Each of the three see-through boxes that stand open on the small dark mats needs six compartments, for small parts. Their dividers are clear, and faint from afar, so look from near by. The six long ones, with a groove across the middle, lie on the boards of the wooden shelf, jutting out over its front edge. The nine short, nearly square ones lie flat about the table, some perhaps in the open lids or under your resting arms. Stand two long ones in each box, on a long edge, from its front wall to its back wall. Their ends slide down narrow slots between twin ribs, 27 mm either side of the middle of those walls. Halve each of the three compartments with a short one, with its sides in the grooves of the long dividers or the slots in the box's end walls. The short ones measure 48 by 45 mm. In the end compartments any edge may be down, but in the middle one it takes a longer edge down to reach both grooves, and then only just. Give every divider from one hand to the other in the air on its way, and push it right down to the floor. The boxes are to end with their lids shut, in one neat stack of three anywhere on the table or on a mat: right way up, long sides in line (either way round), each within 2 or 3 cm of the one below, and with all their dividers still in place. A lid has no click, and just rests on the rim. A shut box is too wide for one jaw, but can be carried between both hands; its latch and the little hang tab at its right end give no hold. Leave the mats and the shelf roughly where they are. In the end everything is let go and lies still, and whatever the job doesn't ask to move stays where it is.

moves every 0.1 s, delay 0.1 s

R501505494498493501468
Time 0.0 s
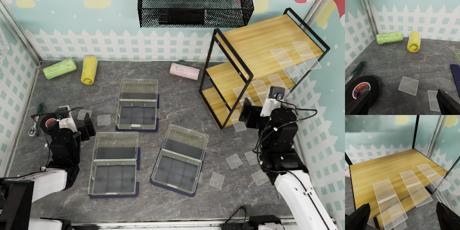C562 R577658348513533593599496488093 L415691346476531592597503524094

R502511488496485501468
R502515482495479501482
R495515479495474501500
R488514481495471501500
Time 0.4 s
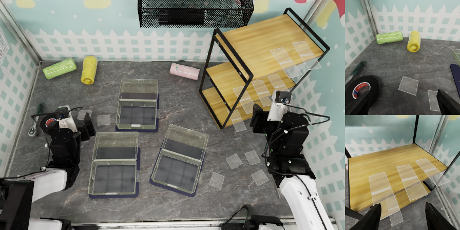C562 R582662344505537593600497496062 L415691346476531592597503524094

R485513482495471501500
R484511485496474501500
R483510491497478501500
R483509497498483501500
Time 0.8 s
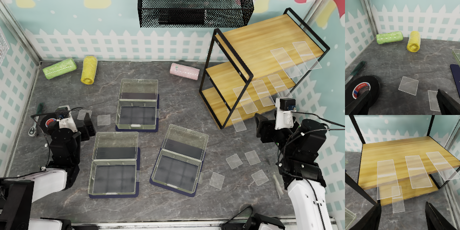C562 R582665340485542590599500516062 L415691346476531592597503524094

R486509501499486500500
R490507503499489500500
R493505503500490500500
R494503504500492500500
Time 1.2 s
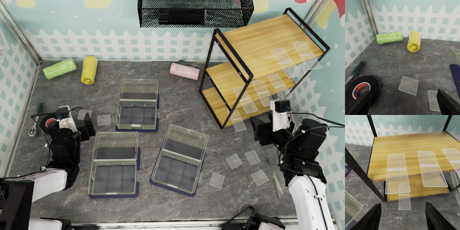C562 R579669339474544586596502528062 L415691346476531592597503524094

R495499503502493499500
R496495503502495499500
R497493503503496499500
R498493503503497499500
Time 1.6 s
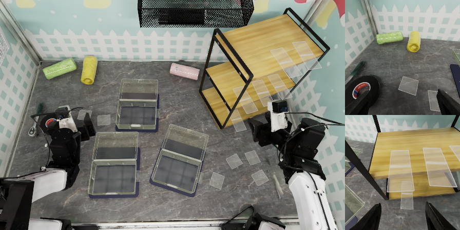C562 R578672340470546584595503532062 L415691346476531592597503524094

R499492503503498499500
R499492503503498499500
R500492503503499499500
R500493503
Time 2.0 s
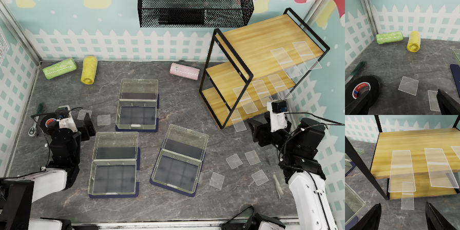C562 R577671340469545583594503534062 L415691346476531592597503524094

R501493503
R501495502
R501497501
hold
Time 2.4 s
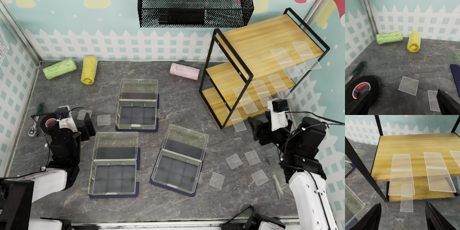C562 R578670340469544584594501534062 L415691346476531592597503524094

hold
hold
R497504506
R494506510501499500500
R493507513
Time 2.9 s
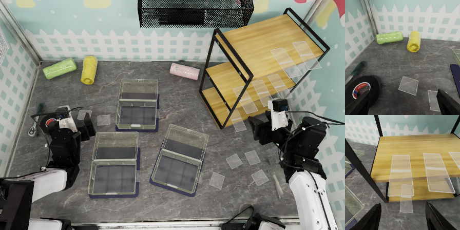C562 R578670341468543584594501535062 L415691346476531592597503524094

R493506513
R496504509
R498504508
R499505507
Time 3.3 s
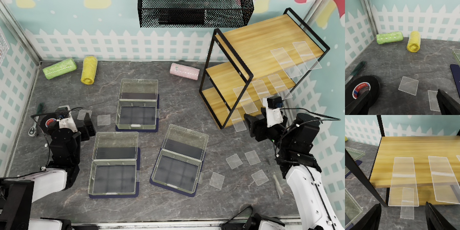C562 R575671345467542584593500537062 L415691346476531592597503524094

R498506508
R498506508
R498506509
R499504506
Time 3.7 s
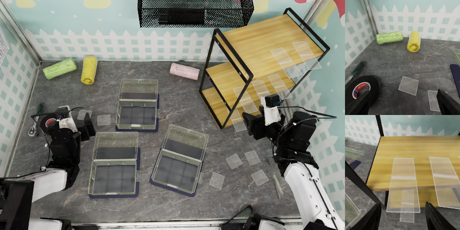C562 R574673347467543584593500537062 L415691346476531592597503524094

R500502504
R501500502
hold
hold
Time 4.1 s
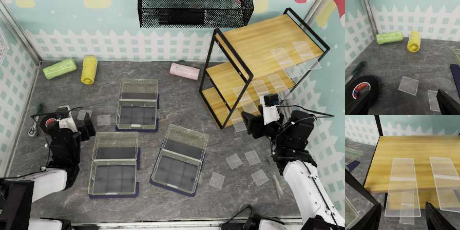C562 R574673348467542584593500536062 L415691346476531592597503524094

hold
hold
R500501500500500501460
R500501500500500500460
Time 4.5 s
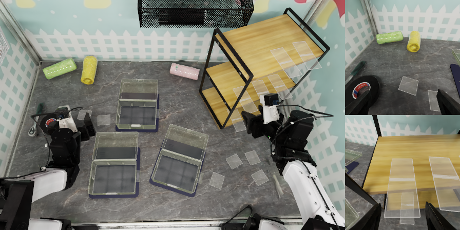C562 R574673348468543585594500535053 L415691346476531592597503524094

R499501500500500500460
R499501500500499500460
R499501500500499500460
R500501499500499500460
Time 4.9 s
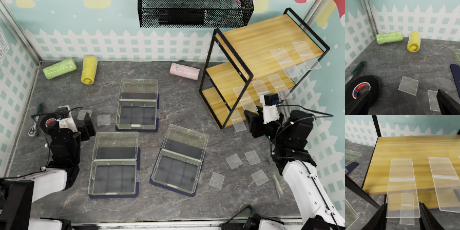C562 R574673348468542585594500535043 L415691346476531592597503524094

hold
hold
hold
hold
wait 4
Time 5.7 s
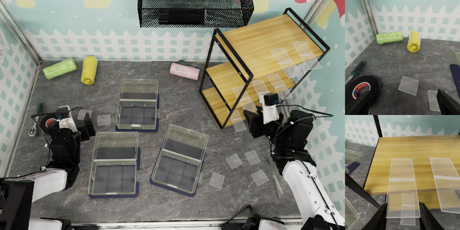C562 R574673348467542585593501536043 L415691346476531592597503524094

hold
R503497494 L513494497498501495460
R506493488 L527488494496501491460
R508489482 L538480492495501487465
